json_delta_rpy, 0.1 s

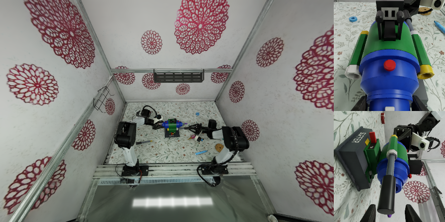R 307 -157 112, 24 97 -11, 7 9 99, 33. L 350 96 110, 3 -91 -42, -100 -3 0, 51. Camera -137 65 878, 65 -1 -76, -2 -100 0

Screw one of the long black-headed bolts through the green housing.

{"right": {"position": {"x": 1.3, "y": -1.1, "z": -2.5}, "rotation": {"roll": 0.0, "pitch": -4.1, "yaw": 1.4}}, "left": {"grip": 0.11}}
